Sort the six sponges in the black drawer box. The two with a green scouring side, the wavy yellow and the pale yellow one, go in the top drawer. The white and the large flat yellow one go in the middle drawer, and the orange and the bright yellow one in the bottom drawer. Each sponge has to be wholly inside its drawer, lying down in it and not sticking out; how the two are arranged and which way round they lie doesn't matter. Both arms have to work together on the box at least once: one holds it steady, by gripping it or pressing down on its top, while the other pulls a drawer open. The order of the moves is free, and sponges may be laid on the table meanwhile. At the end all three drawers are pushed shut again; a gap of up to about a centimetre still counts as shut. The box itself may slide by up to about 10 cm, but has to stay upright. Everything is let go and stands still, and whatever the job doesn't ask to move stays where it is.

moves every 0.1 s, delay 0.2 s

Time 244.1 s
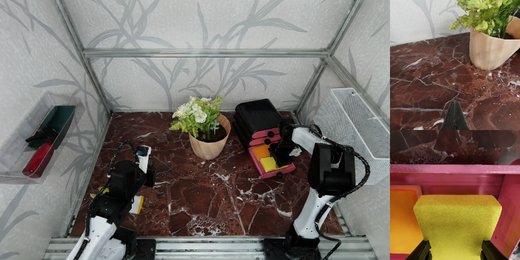C550 R596713376497600505525505403053 L458673354528543586595499470000

R497511499
R497509499
R497508498
R497508498
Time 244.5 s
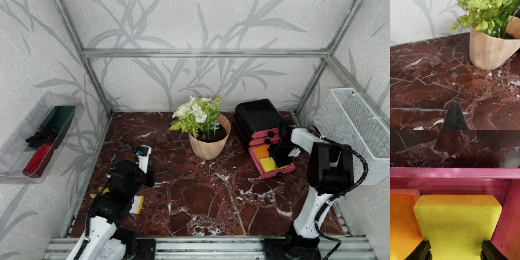C550 R596715376497600505525505403053 L458673354528543586595499470000

R497507498
R498504499
hold
hold
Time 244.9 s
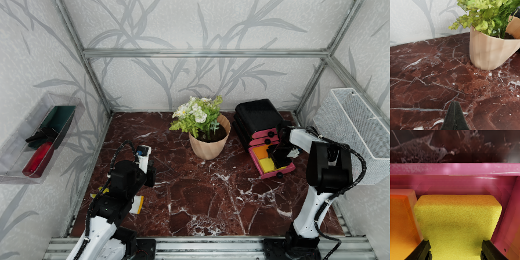C550 R595717376497600504524504403053 L458673354528543586595499470000

hold
hold
R501499499500500499522
R501500499500500499522
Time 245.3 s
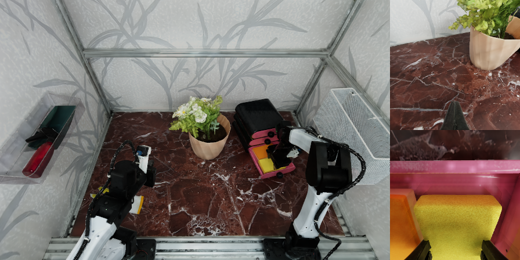C550 R595717376497600504524504403053 L458673354528543586595499470000

R501499500500500499513
R501499500
hold
hold
